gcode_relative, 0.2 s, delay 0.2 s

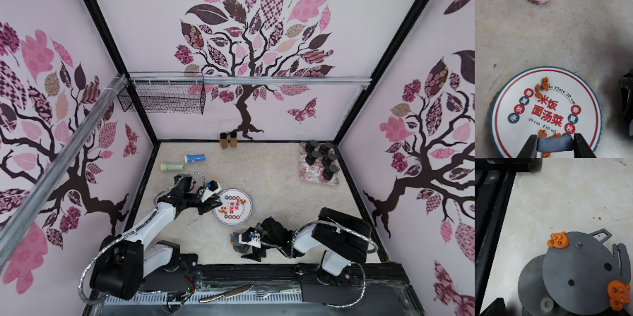R 84 16 18, -8 82 -57, 100 9 -1, 80. L 232 141 134, 30 -79 -53, -92 -39 6, 29. Camera -145 37 903, 63 4 -78, 7 -100 1

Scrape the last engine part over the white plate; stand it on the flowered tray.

T1 G91 G1 X0.0 Y0.0 Z0.0 A0.0 B0.1 C-0.1 S80.5
T2 G91 G1 X0.0 Y0.0 Z0.0 A0.0 B0.0 C0.0 S0.0
